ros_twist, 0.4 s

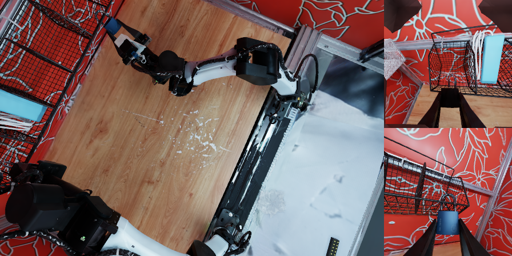R 584 -165 284, 91 -27 32, -36 -90 26, 37. L 578 263 368, 93 11 -36, 8 -99 -11, 32. Camera 251 39 872, 3 -7 -100, -90 -43 0

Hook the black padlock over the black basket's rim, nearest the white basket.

right_twist: {linear: {x: 0.000, y: 0.000, z: 0.000}, angular: {x: 0.00, y: 0.00, z: 0.00}}
right_gripper: {position: 0.000}
left_twist: {linear: {x: 0.001, y: 0.001, z: -0.007}, angular: {x: 0.00, y: 0.01, z: 0.00}}
left_gripper: {position: 0.000}
